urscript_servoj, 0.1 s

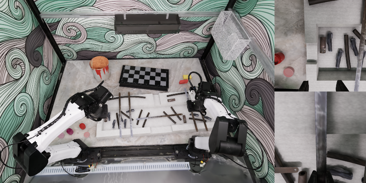R joints -11 74 41 -42 -4 -13, 247 -338 69, 28 2 -96, 4 -100 -1, 11. L joints -38 65 55 -69 -11 -40, 183 198 156, 28 1 -96, 5 -100 0, 36. Camera -180 21 918, 55 -3 -83, -4 -100 1
servoj([-0.1882, 1.2830, 0.7130, -0.7322, -0.0765, -0.2189]) # right
rq_move(225) # right
servoj([-0.6641, 1.1286, 0.9683, -1.2006, -0.1879, -0.7037]) # left
rq_move(157) # left

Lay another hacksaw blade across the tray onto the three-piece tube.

servoj([-0.1901, 1.2741, 0.7101, -0.7306, -0.0792, -0.2239]) # right
rq_move(156) # right
